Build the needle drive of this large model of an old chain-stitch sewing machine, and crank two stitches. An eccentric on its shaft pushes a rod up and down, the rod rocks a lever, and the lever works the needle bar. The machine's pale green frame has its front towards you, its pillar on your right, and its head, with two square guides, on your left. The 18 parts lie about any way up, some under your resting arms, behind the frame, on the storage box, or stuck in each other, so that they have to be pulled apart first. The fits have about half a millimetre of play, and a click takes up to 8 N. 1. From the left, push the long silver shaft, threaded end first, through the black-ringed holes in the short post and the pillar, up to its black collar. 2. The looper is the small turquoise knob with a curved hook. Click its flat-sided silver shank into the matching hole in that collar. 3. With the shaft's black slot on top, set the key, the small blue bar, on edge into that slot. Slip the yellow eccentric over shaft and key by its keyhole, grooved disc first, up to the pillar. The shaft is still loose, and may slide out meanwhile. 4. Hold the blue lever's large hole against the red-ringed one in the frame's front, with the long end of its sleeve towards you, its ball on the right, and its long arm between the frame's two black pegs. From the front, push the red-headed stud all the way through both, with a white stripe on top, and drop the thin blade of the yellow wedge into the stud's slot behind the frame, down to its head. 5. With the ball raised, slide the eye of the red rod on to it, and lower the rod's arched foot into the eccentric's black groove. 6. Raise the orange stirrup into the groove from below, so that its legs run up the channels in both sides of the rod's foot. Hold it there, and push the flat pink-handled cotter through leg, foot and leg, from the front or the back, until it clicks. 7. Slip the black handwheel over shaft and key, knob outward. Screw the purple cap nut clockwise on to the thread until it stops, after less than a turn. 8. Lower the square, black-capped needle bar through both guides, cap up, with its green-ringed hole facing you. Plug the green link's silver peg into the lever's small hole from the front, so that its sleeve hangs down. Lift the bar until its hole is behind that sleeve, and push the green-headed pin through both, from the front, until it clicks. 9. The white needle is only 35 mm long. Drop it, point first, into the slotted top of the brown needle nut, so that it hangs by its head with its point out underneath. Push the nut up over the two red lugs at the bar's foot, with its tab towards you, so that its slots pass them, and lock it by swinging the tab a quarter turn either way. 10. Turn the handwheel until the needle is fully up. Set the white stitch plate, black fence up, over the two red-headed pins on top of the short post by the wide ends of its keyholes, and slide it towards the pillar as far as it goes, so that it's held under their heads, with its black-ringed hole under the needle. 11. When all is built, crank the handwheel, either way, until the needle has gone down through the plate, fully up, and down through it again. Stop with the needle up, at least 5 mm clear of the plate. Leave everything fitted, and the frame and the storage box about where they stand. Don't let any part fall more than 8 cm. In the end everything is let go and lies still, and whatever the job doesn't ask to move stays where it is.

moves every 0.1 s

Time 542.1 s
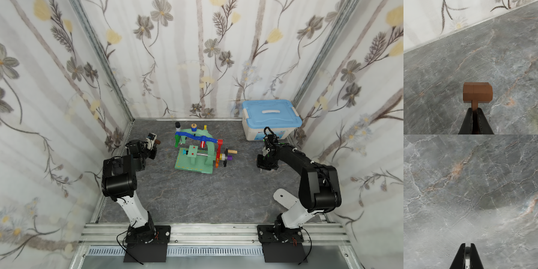C551 R584713360497598517597507478006 L429708396526548584591518462006

R474482500514486508495 L510483460505510517495
R473480502516486508495 L514485461506510517495
R473478504517487508495 L516484463507510517495
R473476506518487508495 L521486467507511517495
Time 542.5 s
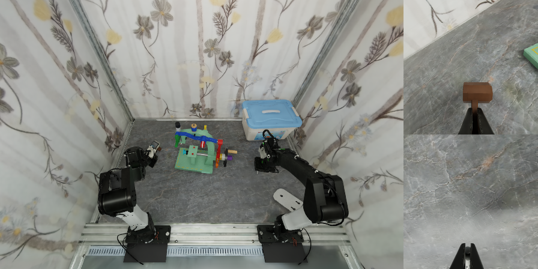C551 R577710358487596526598515491006 L433706383526548584583533455006

R472476506518487509495 L526489469508511518495
R473476505517487508495 L528493471507510517495
R472476505518487508495 L528495471508509517495
R472474505519486509495 L527493475509509517495
